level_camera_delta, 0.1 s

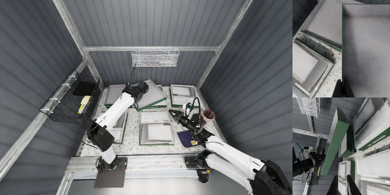R 173 578 338, -66 15 73, 29 95 7, 12. L -120 556 432, -36 78 52, 87 7 49, 2. Camera 798, 0 78 63, 100 1 0

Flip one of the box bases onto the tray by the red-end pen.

R510471518498527534499 L508491505505503494498
